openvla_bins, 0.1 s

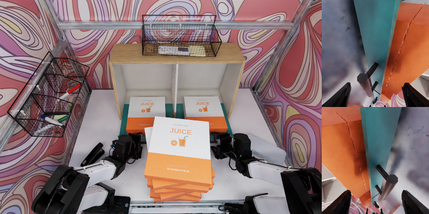R 269 173 900, -41 -24 88, 3 96 27, 75. L -106 175 906, 35 -25 90, 2 -96 -28, 74. Camera 870, 0 -63 -78

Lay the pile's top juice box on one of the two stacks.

127 126 115 130 125 117 246 127 122 117 133 130 141 246
